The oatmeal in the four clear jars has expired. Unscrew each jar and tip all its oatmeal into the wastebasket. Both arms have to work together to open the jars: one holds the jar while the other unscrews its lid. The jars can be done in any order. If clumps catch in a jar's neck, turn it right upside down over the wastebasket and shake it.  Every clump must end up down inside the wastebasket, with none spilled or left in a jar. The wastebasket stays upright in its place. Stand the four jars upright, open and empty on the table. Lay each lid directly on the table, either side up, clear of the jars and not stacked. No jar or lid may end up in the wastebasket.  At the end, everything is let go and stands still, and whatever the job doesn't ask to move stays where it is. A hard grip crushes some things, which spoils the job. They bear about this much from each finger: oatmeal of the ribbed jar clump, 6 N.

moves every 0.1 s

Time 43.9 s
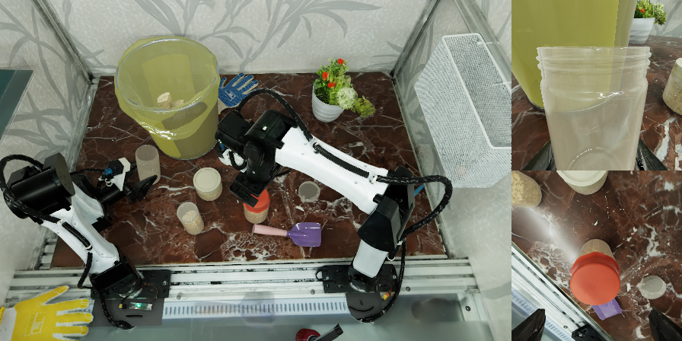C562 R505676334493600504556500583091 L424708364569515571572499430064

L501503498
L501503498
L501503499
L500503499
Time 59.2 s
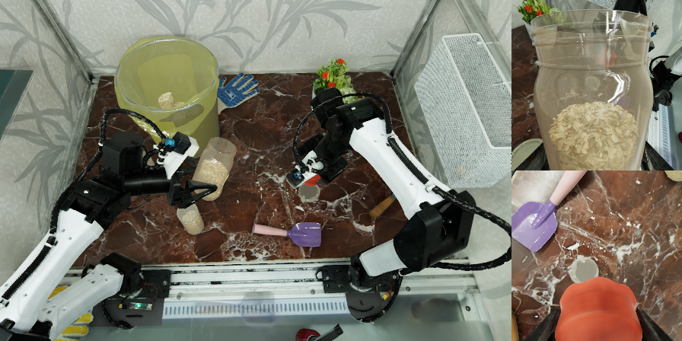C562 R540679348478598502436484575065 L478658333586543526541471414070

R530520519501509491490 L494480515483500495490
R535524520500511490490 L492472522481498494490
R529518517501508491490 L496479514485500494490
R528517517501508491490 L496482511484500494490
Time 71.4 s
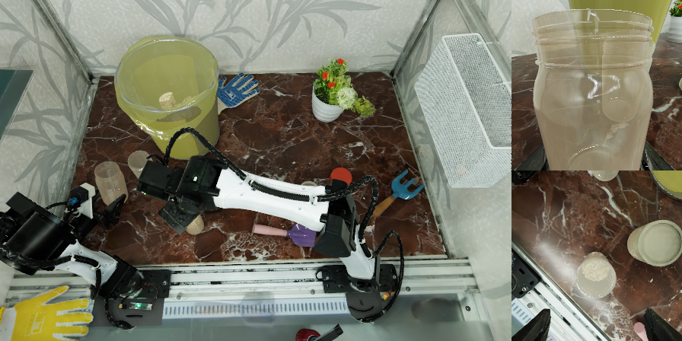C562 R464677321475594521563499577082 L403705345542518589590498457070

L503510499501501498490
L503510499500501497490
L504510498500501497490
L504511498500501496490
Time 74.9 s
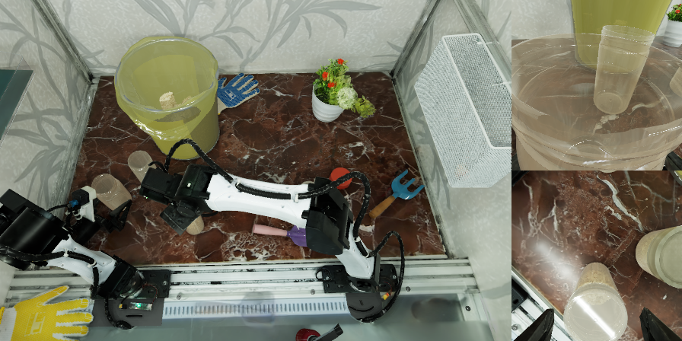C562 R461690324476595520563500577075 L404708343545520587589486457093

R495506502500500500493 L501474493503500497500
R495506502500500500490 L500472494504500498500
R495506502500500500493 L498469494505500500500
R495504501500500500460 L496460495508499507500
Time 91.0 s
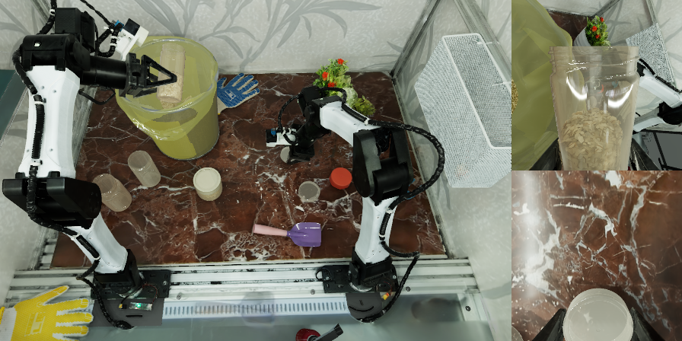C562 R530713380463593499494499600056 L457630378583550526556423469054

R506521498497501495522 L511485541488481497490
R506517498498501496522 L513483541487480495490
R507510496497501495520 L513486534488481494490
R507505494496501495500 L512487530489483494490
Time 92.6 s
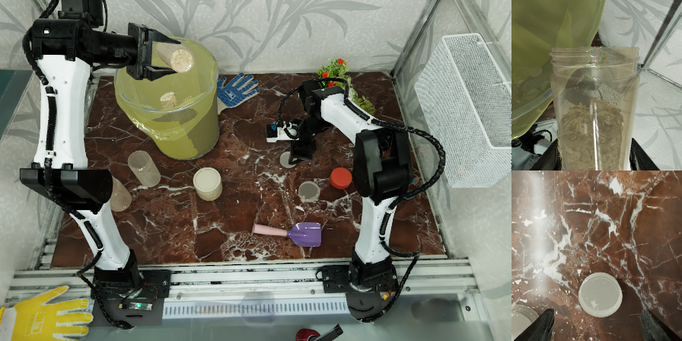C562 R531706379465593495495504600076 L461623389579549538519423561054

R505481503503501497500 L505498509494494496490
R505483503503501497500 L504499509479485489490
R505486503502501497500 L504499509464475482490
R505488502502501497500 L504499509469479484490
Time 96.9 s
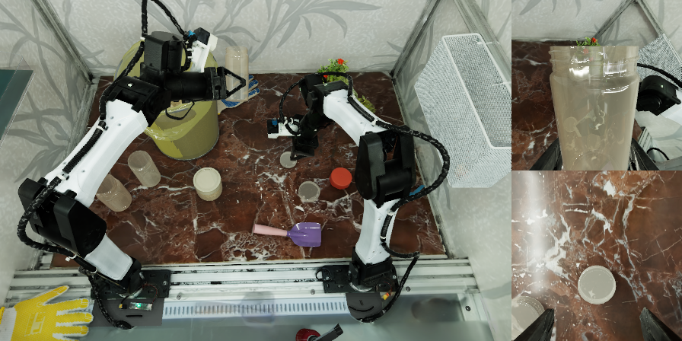C562 R532701379467594497496501600076 L494639382578544544562436455054

L524497491526501499490
L523499490526501499490
L521501489526500498490
L518500489525499497490
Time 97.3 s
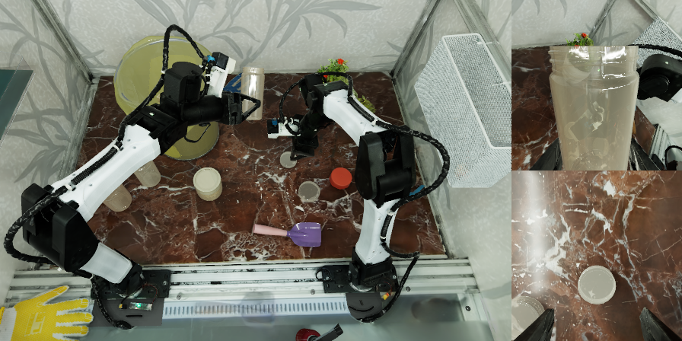C562 R532701379467594497496501600076 L503648376579540547561446443054

L517502488525499496490
L516501489526499495490
L513499490524499495490
L513500488524499495490
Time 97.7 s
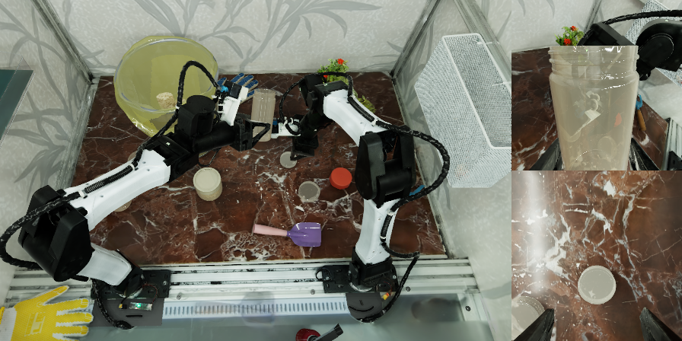C562 R532701379467594497496501600076 L509658369580534549560455433054

L512499487524498494490
L509498488522498494490
L509500487522498494490
L509501488523498493490
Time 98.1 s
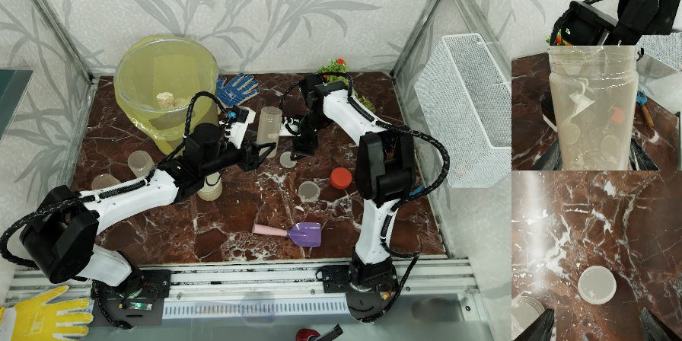C562 R532701379467594497496501600076 L512666362581526552558465426054

L508500491520498493490
L511508495518499496490
L512515500516499498490
L512520500515499499490
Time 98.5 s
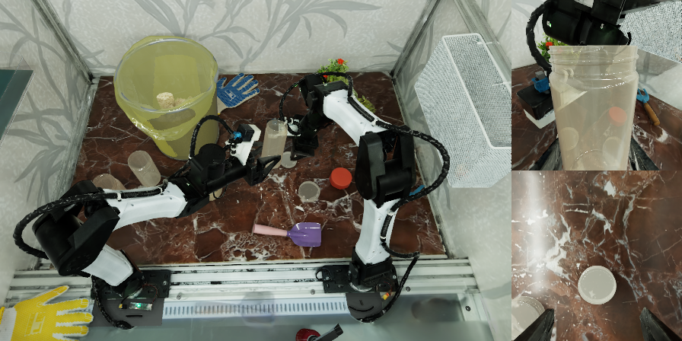C562 R532701379467594497496501600076 L516673358583519553556475421054

L515526502515499500490
L517525506516499500490
L519524510516499500490
L517525510516499499490
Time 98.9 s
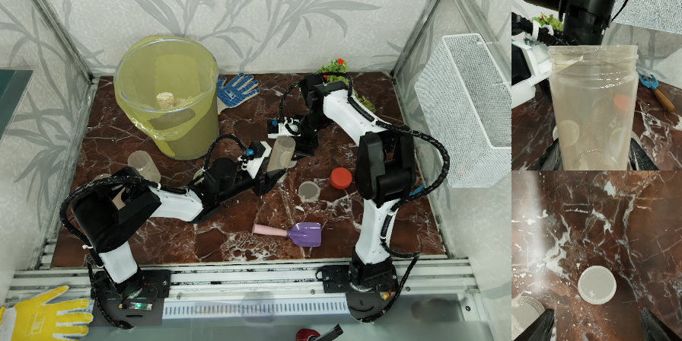C562 R532701379467594497496501600076 L521686358583519553556483419054

L516522511517499497490
L516519511518499495490
L512517509514499496490
R496499498 L508520505509499498490
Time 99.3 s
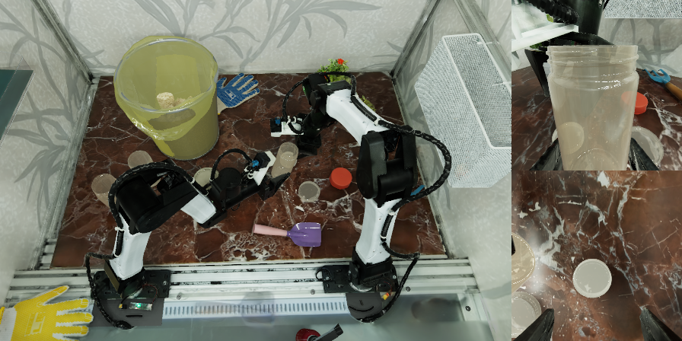C562 R534702381468595499497500600076 L524696361583511555556494417054

R493499496 L505523502504499500490
R493499496 L504525501
R494499496 L504524501501500503490
R495499497 L503521502
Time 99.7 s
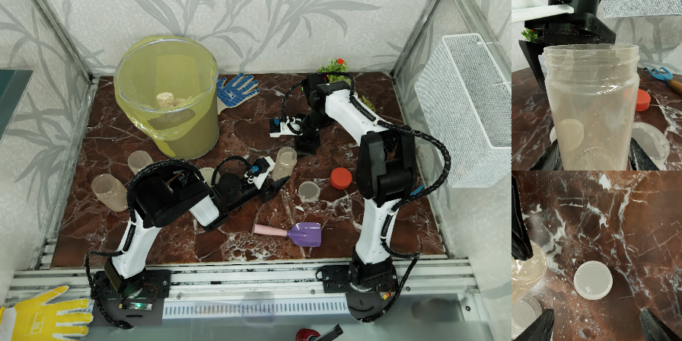C562 R533702381467595499497500600076 L525700360583508556556496417054

R497499497 L503522502499500504490
R497499497 L503525502498500504490
R498499498 L502527502498500505490
R498499498 L502530501497500506490
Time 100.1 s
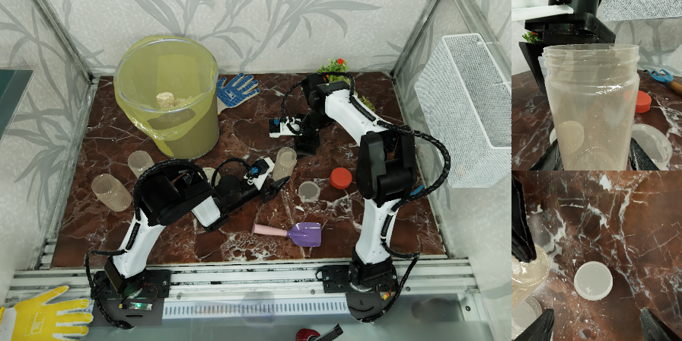C562 R533702381468595499496500600076 L525701361583505556556496417054

R498499498 L502532501496500507490
R498499498 L501532501496500507490
R499499498 L501531501495500507490
L501529501495499507490
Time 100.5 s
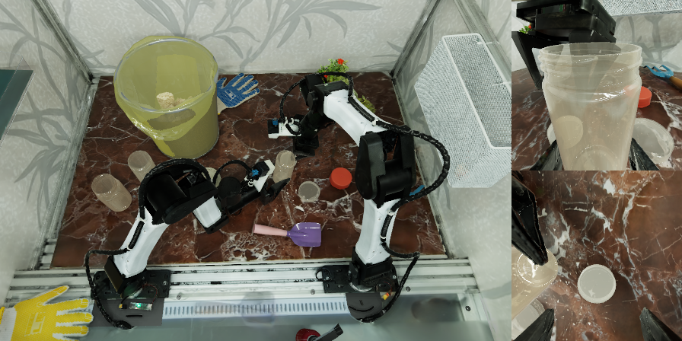C562 R532701380467594497496501600076 L525704360583506555555496417054

R502500502 L501522502496499506490
R504501504 L501515502498499504490
R504501505 L501513502498499504490
R504501504 L501513502498499503490
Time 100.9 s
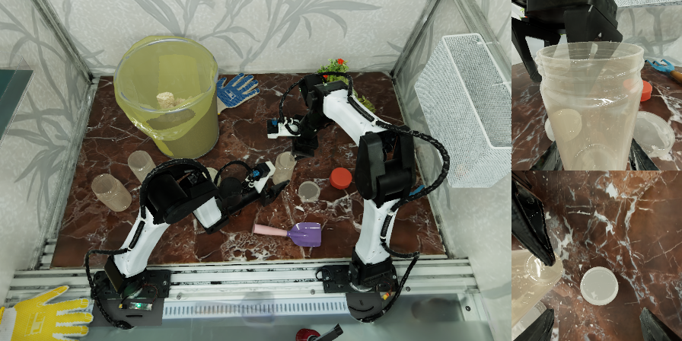C562 R531701379466594496496503600076 L525707360583510555555496417054

R504501504 L501511502499499503490
R504501504 L501508502
R504501504 L500502502
R504501504 L500498502
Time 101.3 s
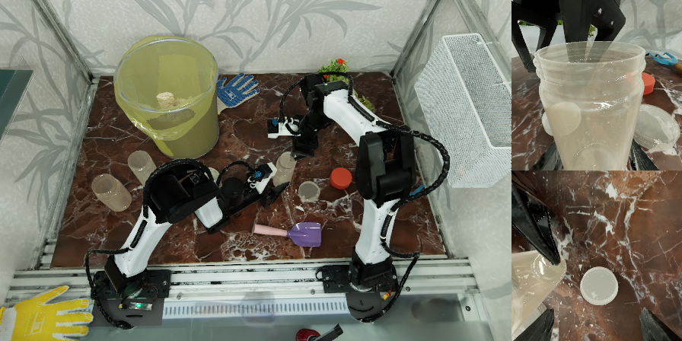C562 R531701379466594496496503600076 L526710360583513555556496417054

R504501504 L499498501
R503501503 L499498501
R503501503 L499498501
R502501503 L499498501
R502501503 L499498501
R502501502 L499498500
R502501502 L500498500
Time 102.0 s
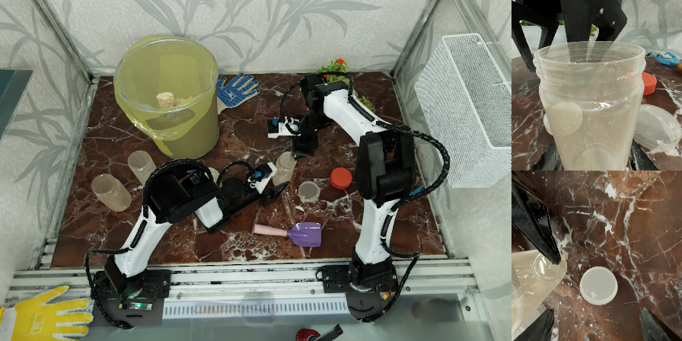C562 R531701379466594496496502600076 L525710361582513556556497417054

R502501502 L500498500
R501501502 L500498499
R501501501 L500498499
L500498499
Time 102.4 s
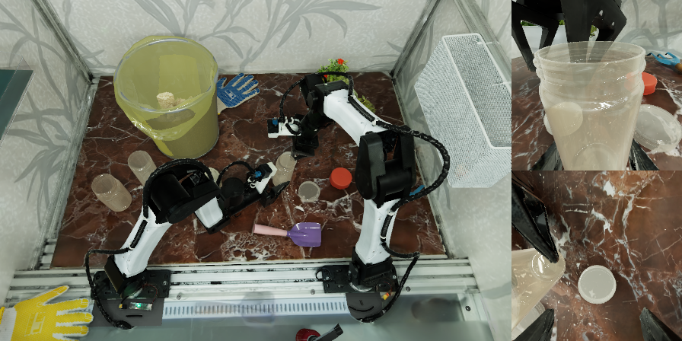C562 R532701379467594497496502600076 L525710361582513556556497418054

L500498499
hold
hold
hold
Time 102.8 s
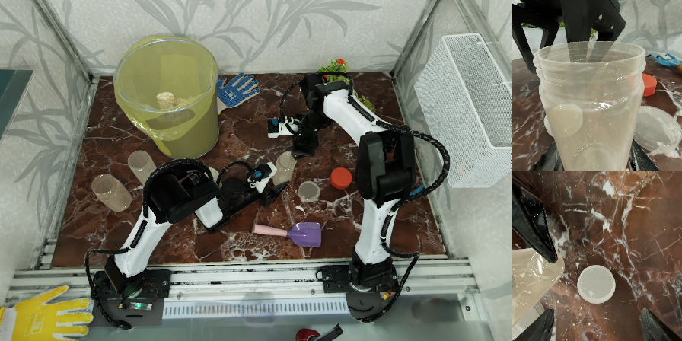C562 R532701380467594498496501600076 L525709361582512556556497418054

hold
hold
hold
L500501500499500500528
L500500500499500500528
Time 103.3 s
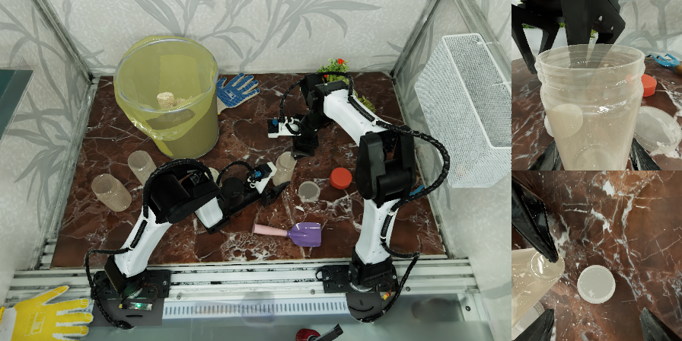C562 R532701380467594498496501600076 L525709361582512556556497418068

L499501500499500500525
hold
hold
hold
hold
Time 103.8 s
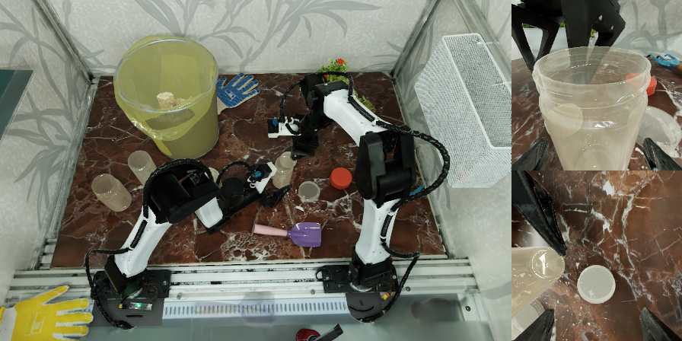C562 R532701380467594498496501600076 L525709361582512556556497418081

R498494511502505500471
R496487522504510501471
R490477532507516502484 L496497496
R486470536509521502500 L491494493
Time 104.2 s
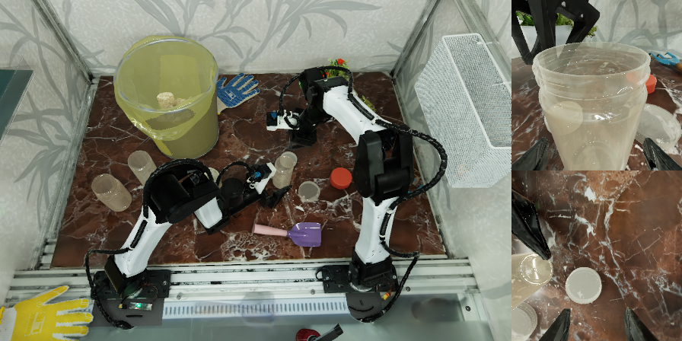C562 R530698385466594504504497600048 L524711360582514556556497418081

R488473530507519502500 L491492493
R478474518506520503500 L485486496499498502500
R469476507504520503500 L479481498499495503500
R466476502504520503500 L476483498498493505500
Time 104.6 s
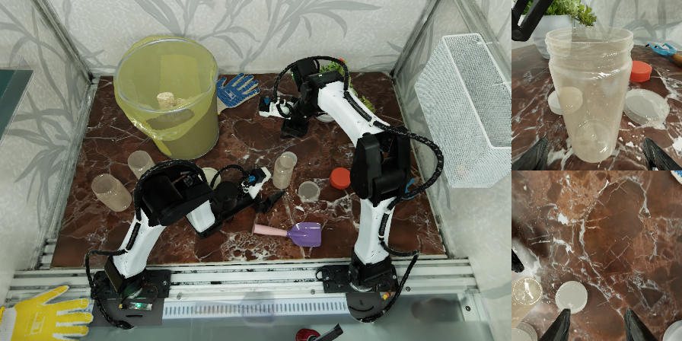C562 R524693389467593513520494598048 L519710356581519556557497418081

R464472495505520504500 L480488491494491506500
R465468491507521505500 L485494484491490507500
R465465488508521506500 L487495476488489508500
R466468481508521507500 L489498468487489508500
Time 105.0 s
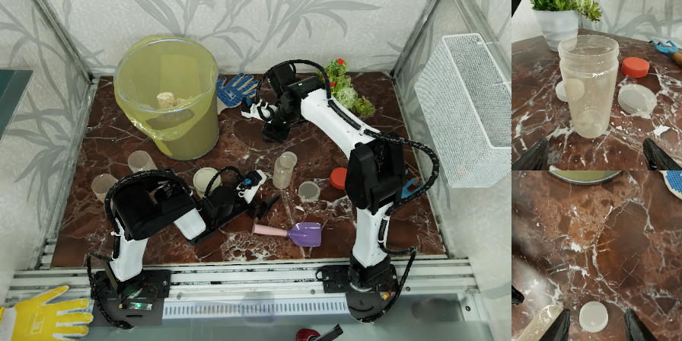C562 R512690384468593519534493594048 L515706349576527559563494422081

R467473478507521507500 L485502468487488509500
R470478476506521507500 L481508469487486510500
R480479487506517506500 L483511482490488509500
R480479487507517507540 L479509482492488509500
